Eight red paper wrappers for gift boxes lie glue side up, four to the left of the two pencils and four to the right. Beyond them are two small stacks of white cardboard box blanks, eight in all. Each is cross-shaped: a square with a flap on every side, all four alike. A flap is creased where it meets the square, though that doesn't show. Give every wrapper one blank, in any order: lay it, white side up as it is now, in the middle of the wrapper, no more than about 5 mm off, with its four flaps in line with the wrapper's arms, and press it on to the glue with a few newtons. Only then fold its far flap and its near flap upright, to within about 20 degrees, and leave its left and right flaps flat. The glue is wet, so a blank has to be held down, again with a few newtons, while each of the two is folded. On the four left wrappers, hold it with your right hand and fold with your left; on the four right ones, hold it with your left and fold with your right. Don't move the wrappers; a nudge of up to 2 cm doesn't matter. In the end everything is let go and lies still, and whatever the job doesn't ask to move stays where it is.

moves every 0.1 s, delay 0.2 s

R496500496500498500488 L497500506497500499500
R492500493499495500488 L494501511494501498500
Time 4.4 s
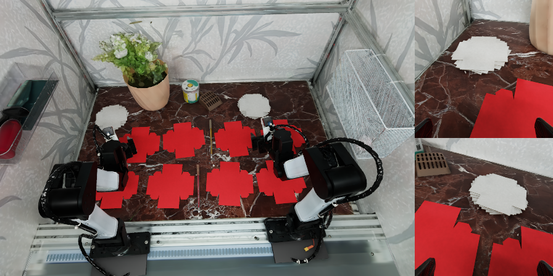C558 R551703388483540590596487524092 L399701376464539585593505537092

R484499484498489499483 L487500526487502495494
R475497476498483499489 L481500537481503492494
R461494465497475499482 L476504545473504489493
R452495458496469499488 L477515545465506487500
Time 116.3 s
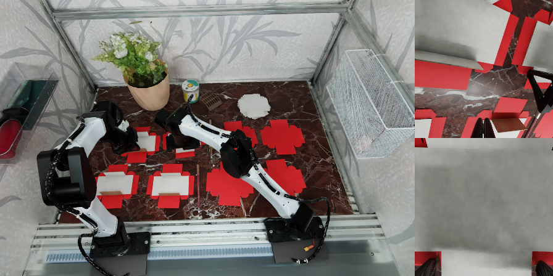C558 R469720377501599514599497512090 L425700366533593516587464533000

hold
R500497501
R500498501
R499498501
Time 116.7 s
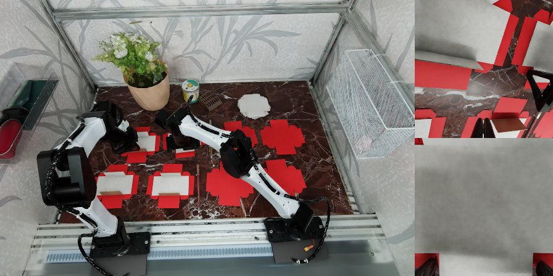C558 R469721377502599514599497512090 L425700366533593516587464533000

R499498501
R499498501
R500497501
R500498501
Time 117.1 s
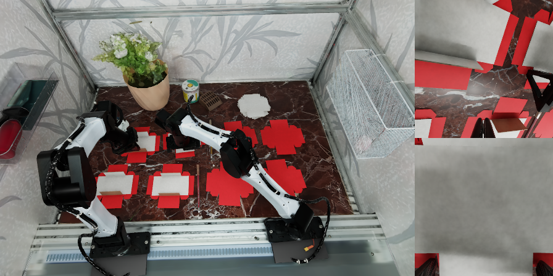C558 R469721377501599514599497511090 L425700366533593516587464533000

R500498500
R500498500
R500498500
R500498500
R500498500
R500498500
R500498500
R500498500
R500498500
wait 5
R499498500
hold
hold
R499490501
R499481501
R499473501
R501476498
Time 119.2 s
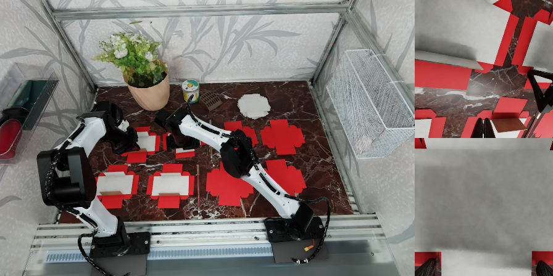C558 R468719377500599515599498511090 L425700366533593516587464533000

R506496495496498496500
R512520492494497492500
R514535493496490493480
R511535499502484498480
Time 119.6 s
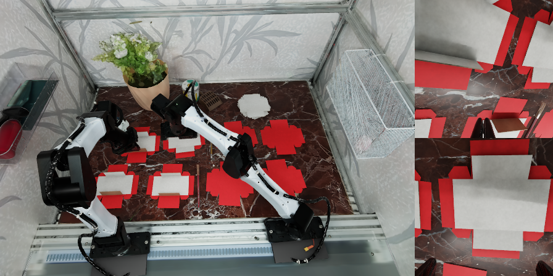C558 R465701380491597522599506511090 L425700366533593516587464533000

R507525508511475507466
R487497529523468523477
R475486540530461533465 L506501500499497500500
R474488540531456534477 L512501500498494500500
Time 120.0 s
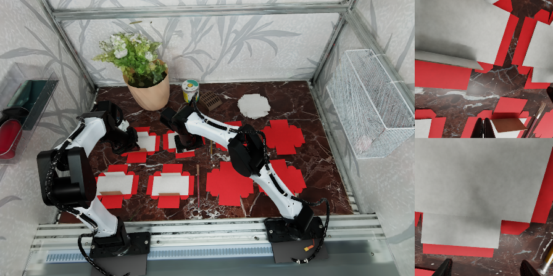C558 R476714374500599516596496526056 L425700366533593516587464533000

R475494537532452533468 L525503501495486501500
R474496535533450532479 L537504501492479501500
R475493530533450531489 L548505502490471502500
R475486525533450530500 L552506503488465503500
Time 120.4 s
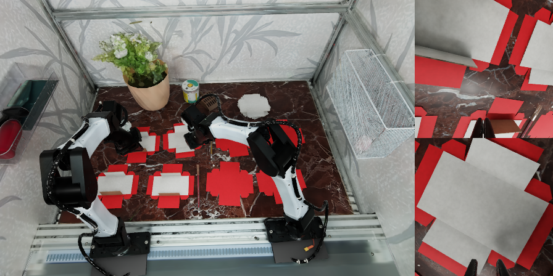C558 R478713382465589531580511560011 L430700365532594514585465539000

R475483519530455528500 L553508504487461504500
R477489512527459525500 L552507507487458504500
R481507503519468518500 L546509510490459504500
R486526494512475511500 L541511510491461504500
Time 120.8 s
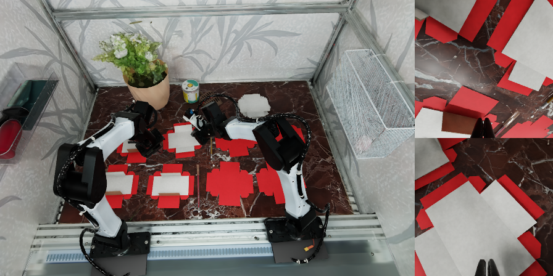C558 R476711392433567531548508588003 L450703364526596509573475563000

R490535489505483507500 L528518508493468503500
R492534489502488505500 L519522507495474503500
R496531490499492503500 L508524506498483502500
R500531490498495501500 L502524507500489502500
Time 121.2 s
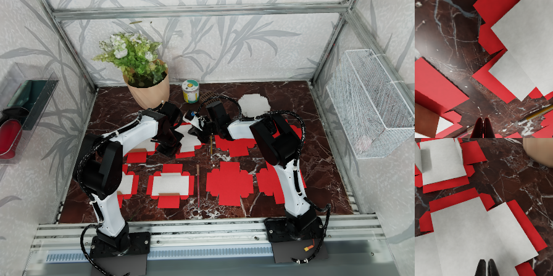C558 R473713393421556524529500596003 L464709365520598506551485584000

R503535488495496499500 L498524507501493502500
R506542486492497497500 L497525506501496502500
R505540487492497497500 L496519507501498502500
R505537487493497497500 L497513507
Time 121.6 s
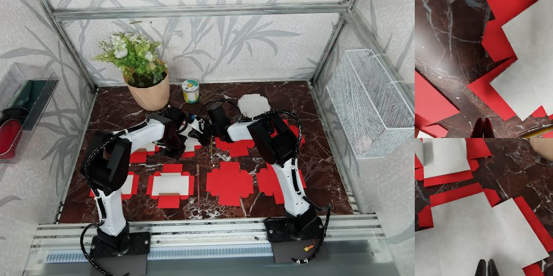C558 R473716393421556523527499596003 L466716366519598506542486590000

R505531488494497498500 L496506506
R504528489495497499500 L496503504
R503527490495498499500 L495502503
R503526490495498499500 L495503503
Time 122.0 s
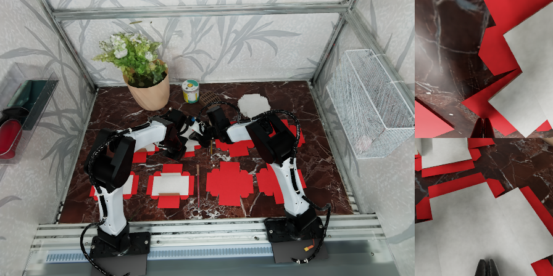C558 R473720392422558521527501596003 L467719367519598507542486590000

R503526491495498499500 L495503502
R503526490495498499500 L495502502
R503525491495498499500 L497501501
R504525491495498498500 L498500501
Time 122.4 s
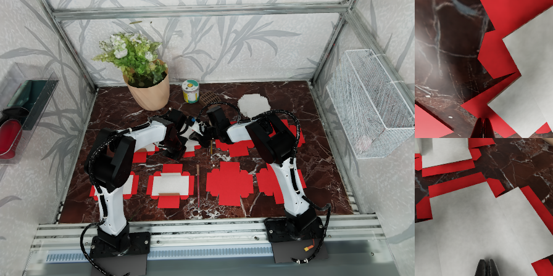C558 R473720392421558521527501596003 L466720367518598507542486590000

R504525491495499497500
R504525491495500496500
R504525491495500496500
R505525492495500496500
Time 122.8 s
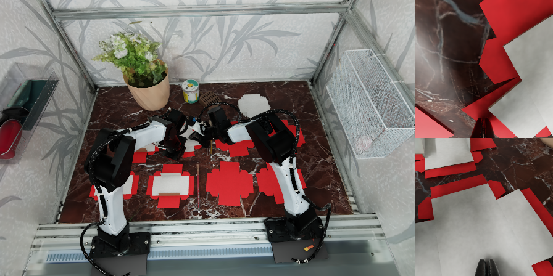C558 R473720392419556520525502597003 L465720368517598507541486590000

R506525492495500496500 L500499507503499500500
R505525492495500496500 L499498513506499501500
R505525492495500496500 L499498515507499502500
R505525491494500496500 L499497515507499501500
R505525491494500496500 L500494513505500501500
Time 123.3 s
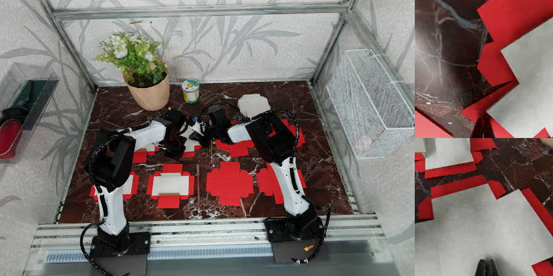C558 R473720392419555520525501597003 L465720369516598509541485590000

R504525491494500496500 L501490512504500501500
R504525491495500496500 L500486515505500502500
R505524492495500495500 L500484517506500502500
R506524492495501495500 L500484519508500503500
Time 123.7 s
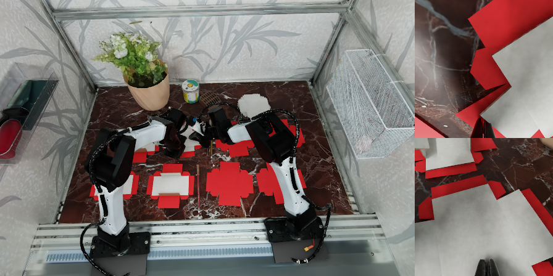C558 R473720392419555520525502597003 L464720370515598510541484590000

R506524492494501495500 L500485521509500503500
R506524492494501495500 L499486521509500502500
R506524492494501495500 L500487521509500502500
R506524492494501495500 L500490519509500502500
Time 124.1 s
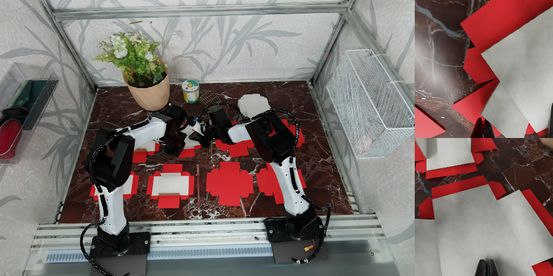C558 R473720392418555520524502597003 L464717372513598511541484590000

R506524492494501495500 L500492516508500501500
R505524492494501495500 L501495510505501500500
R506524492494501495500 L501496506503501500500
R506524492494501495500 L501496504
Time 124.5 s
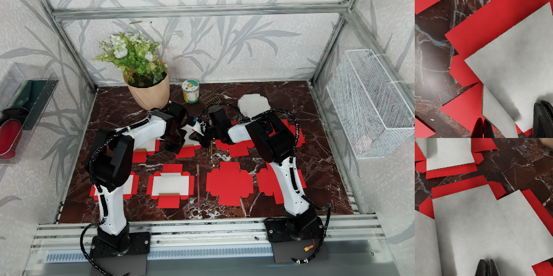C558 R473720392418555520524502597003 L464715375511598516541480589000

R506524492494501495500 L502496504
R506524492494501495500 L502496504
R506524492494501495500 L502496504
R506524492494501495500 L502496504
R506524492494501495500 L502496504
R506524492494501495500 L502496504
R505524492494501495500 L502496503
R506524492494501495500 L502497502
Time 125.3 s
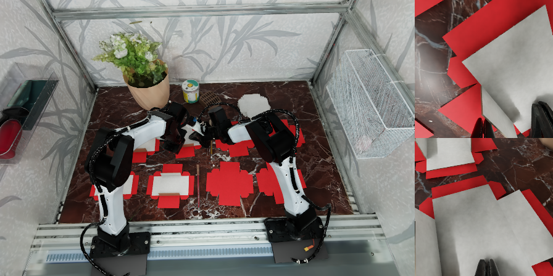C558 R473720392418555520524502597003 L464715376511598517541480589000

R506524492494501495500 L501498501
R506524492494501495500
R506524492494501495500 L501498500
R506524492494501495500
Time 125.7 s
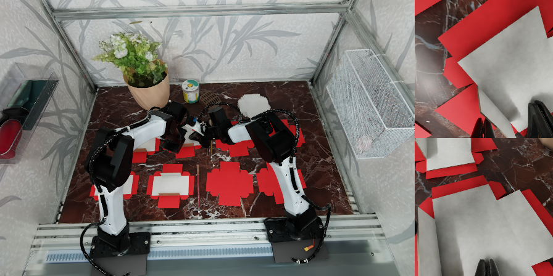C558 R473720392418555520524502597003 L464714377511598518541479589000

R506524492494501495500
R506524492494501495500
R506524492494501495500 L500491499
R506524492494501495500 L499483498
R506524492494501495500 L496481498
R506524492494501495500 L492482496
R506524492494501495500 L488486506498493497500
R506524492494501495500 L485491517496487495500
R506524492494501495500 L486494537494481493500
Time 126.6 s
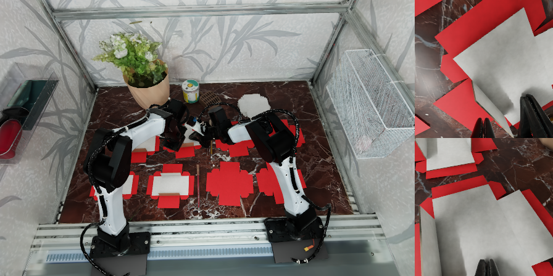C558 R473720392418555520524502597003 L464711377511597520541477588000

R506524492494501495500 L489503548491477491500
R506524492494501495500 L491515552489480494500
R506524492494501495500 L491520550487483498500
R506525492494501495500 L495524541488489502500
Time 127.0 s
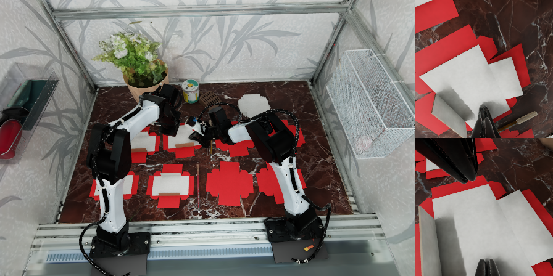C558 R473720392418555520524502597003 L460705394514596524525473593000

R506524492494501495500 L497527534489493505500
R506524492494501495500 L499533512488496507500
R506524492494501495500 L499539497488497508500
R506524492494501495500 L498540481487497507500
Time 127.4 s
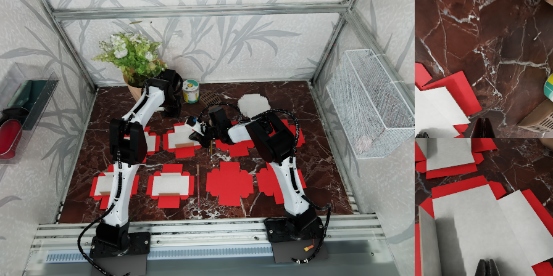C558 R473720392418554520524502597002 L460708416513596526516473595000

R506524492494501495500 L499535479489497505500
R506524492494501495500 L502526481492497503500
R506524492494501495500 L502518483495497502500
R506524492494501495500 L502505490498497500500
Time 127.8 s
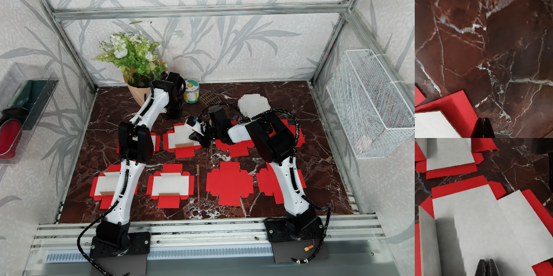C558 R473720392418554520524502597002 L459717414507598517516482597000

R506524492494501495500 L501495496
R506524492494501495500 L501496496
R506524492494501495500 L501496496
R506524492494501495500 L501496495
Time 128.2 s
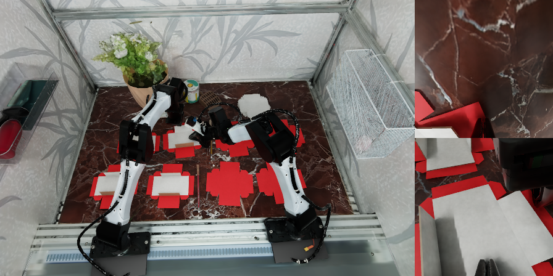C558 R473720392418554520524502597002 L460721412506599515516484597000

R506524492494501495500 L501496495
R506524492494501495500 L501496495
R506524492494501495500 L501496495
R506524492494501495500 L501496496
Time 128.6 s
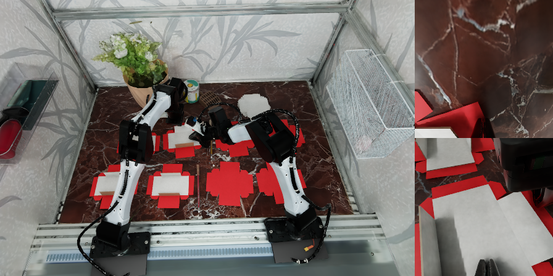C558 R473720392418554520524502597002 L460721412506599516514484598000

R506524492494501495500 L501497498
R506524492494501495500
R506524492494501495500
R506524492494501495500
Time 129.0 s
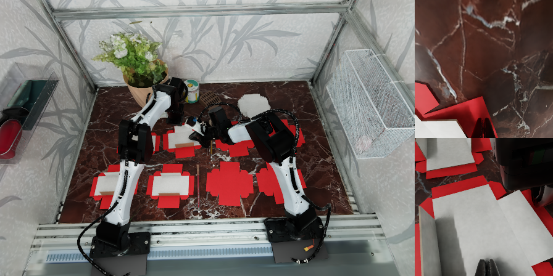C558 R473720392418554520524502597002 L460720411506599515513484598000

R506524492494501495500
R506524492494501495500
R506524492494501495500
R506524492494501495500 L501500495497501499500
R506524492494501495500 L502501489494501499500
R506524492494501495500 L502502487494501499500
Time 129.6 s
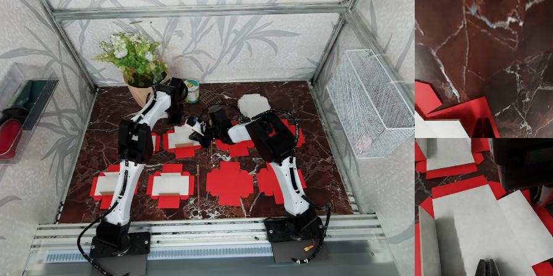C558 R473720392418554520524502597002 L460720411506599514513485598000

R506524492494501495500 L501506487494501499500
R506524492494501495500 L501504488494501499500
R506524492494501495500 L500500488495501499500
R506524492494501495500 L500495486495501499500
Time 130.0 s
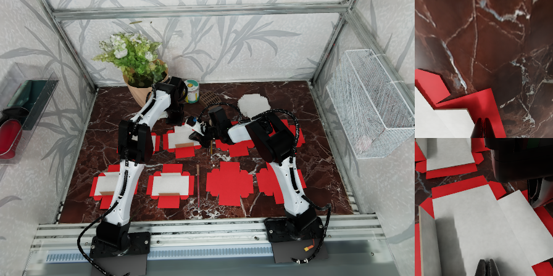C558 R473720392418554520524502597002 L460718409508599512513487598000

R506524492494501495500 L500492484494501499500
R506524492494501495500 L500491481493500498500
R506524492494501495500 L500493480492500498500
R506524492494501495500 L500495481492500499500
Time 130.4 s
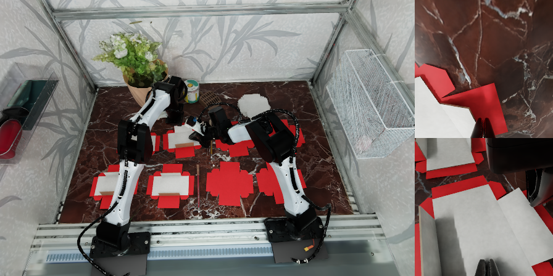C558 R473720392418554520524502597002 L461716408509599511513488598000

R506524492494501495500 L500497483493500499500
R506524492494501495500 L500499486494500499500
R506524492494501495500 L499500487495500500500
R506524492494501495500 L499501491496500500500
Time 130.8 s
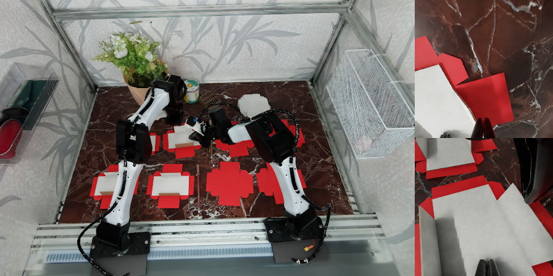C558 R473720392418554520524502597002 L461714405510599507513491599000

R506524492494501495500 L499501494
R506524492494501495500 L499502495
R506524492494501495500 L499502496
R506524492494501495500 L499504497
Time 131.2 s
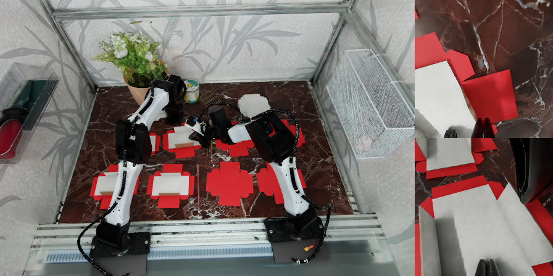C558 R473720392418554520524502597002 L461713404511599505514493599000

R506524492494501495500 L499505498
R506524492494501495500 L499505498
R506524492494501495500 L499506498
R506524492494501495500 L499506498
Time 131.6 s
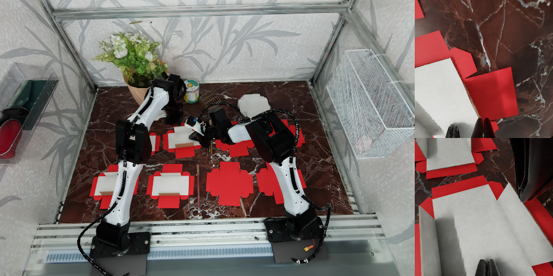C558 R473720392418554520524502597002 L461712403511599505514494599000

R506524492494501495500 L499506499
R506524492494501495500 L499506499
R506524492494501495500 L499506499
R506524492494501495500 L500505499
R506524492494501495500 L499505499
R506524492494501495500 L499505499
R506524492494501495500 L500505499
R506524492494501495500 L500505499
R506524492494501495500 L500505499
R506524492494501495500 L500504500
R506524492494501495500 L500502500
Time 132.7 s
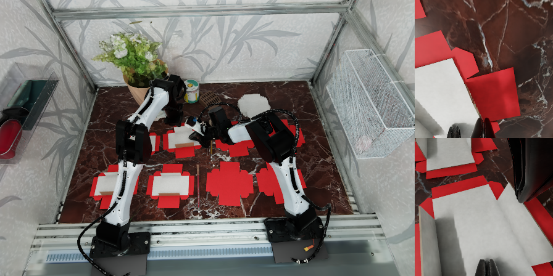C558 R473720392418554520524502597002 L461713403511599504514495599000

R506524492494501495500
R506524492494501495500
R506524492494501495500 L500500503502500501500
R506524492494501495500 L499499507504500501500
R506524492494501495500 L498500510506500502500
R506524492494501495500 L497502513506500502500
R506524492494501495500 L497504510505500503500
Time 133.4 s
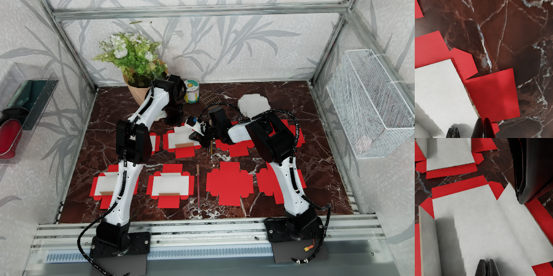C558 R473720392418554520524502597002 L461713403511599505514494599000

R506524492494501495500 L497505506503500502500
R506524492494501495500 L498504505502500502500
R506524492494501495500 L497503503
R506524492494501495500 L497502502
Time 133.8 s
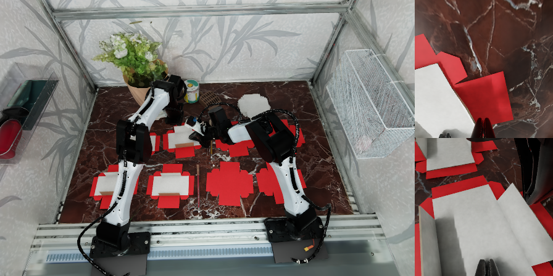C558 R473720392418554520524502597002 L461714406511599508513491599000

R506524492494501495500 L497501501
R506524492494501494500 L497501501
R506524492494501495500 L498501501
R506524492494501495500 L498501501
R506524492494501495500 L498501500
R506524492494501495500 L497500500
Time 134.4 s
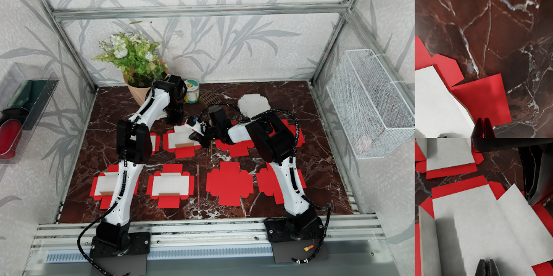C558 R473720392418554520524502597002 L461715406511599509513490599000

R506524492494501495500 L498500499
R506524492494501494500
R506524492494501495500
R506524492494501495500
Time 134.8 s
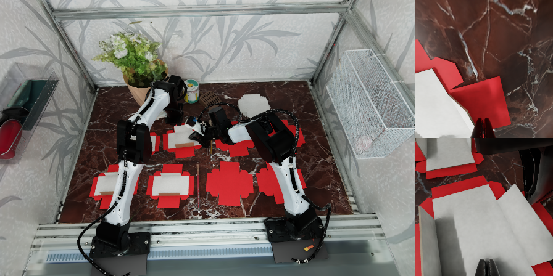C558 R473720392418554520524502597002 L461715406509599509513490599000

R506524492494501494500
R506524492494501494500 L501499494498500499500
R506524492494501495500 L501498489495500499500
R506524492494501495500 L502497485493500498500
R506524492494501495500 L502495480491500497500
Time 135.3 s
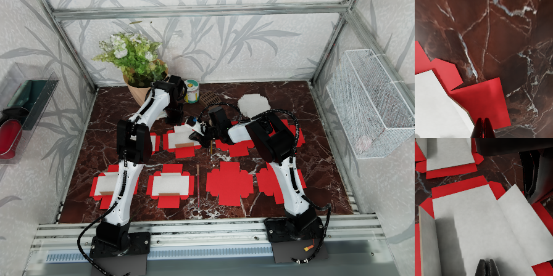C558 R473720392418554520524502597002 L461715407509599509513489599000

R506524492494501494500 L502496480491500497500
R506524492494501494500 L502496481492500498500
R506524492494501495500 L502496481492501498500
R506524492494501495500 L501497481492500498500
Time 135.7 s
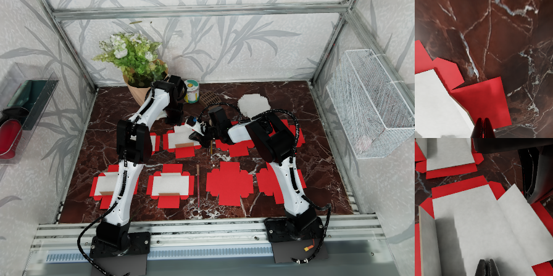C558 R473720392418554520524502597002 L461715406509599509513490599000

R506524492494501495500 L501496481492500498500
R506524492494501494500 L502497481492500498500
R506524492494501494500 L501497481492501499500
R506524492494501495500 L501498482493501499500
R506524492494501495500 L501499485494501500500
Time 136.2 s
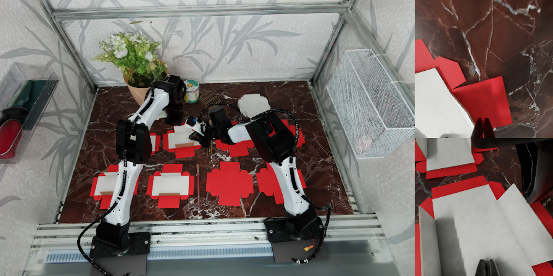C558 R473720392418554520524502597002 L461714406510599508513491599000

R506524492494501494500 L501500487495500500500
R506524492494501494500 L500501489495500500500
R506524492494501495500 L501499496
R506524492494501495500 L503496505
